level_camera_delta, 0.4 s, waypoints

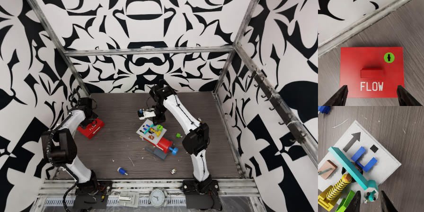R -39 705 442, -30 95 -6, -17 1 99, 27. L -508 812 516, -42 87 27, 54 0 84, 71. Camera 921, -2 78 62, 100 2 0

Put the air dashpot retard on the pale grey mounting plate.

R482452490512505506499 L500500500500500500501
